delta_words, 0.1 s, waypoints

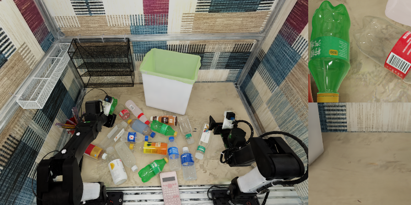R 343 744 488, -4 12 99, 100 3 4, 93. L -263 721 501, 4 68 74, 94 23 -26, 70. Camera 868, -1 78 63, 100 2 0

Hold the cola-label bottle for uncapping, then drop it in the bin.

L right 40 up 25 near 25 tipnear 14 cw 25 tipleft 11 close 1
